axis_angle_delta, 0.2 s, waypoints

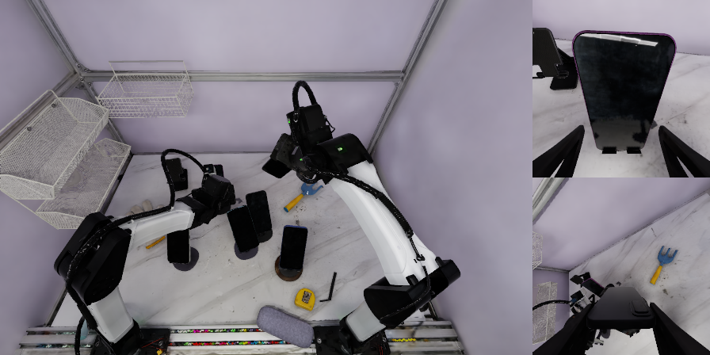R 390 -136 343, 70 17 -69, -23 -86 -45, 71. L 446 112 103, 78 10 -61, 13 -99 1, 92. Camera -57 -62 795, 64 -1 -77, -1 -100 1

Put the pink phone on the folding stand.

right position: -0.1 3.8 1.3; rotation: 0.89 -0.27 0.37 6.1; gripper: 5.7
left position: -1.5 0.1 1.5; rotation: 0.51 0.75 -0.43 3.4; gripper: 9.3
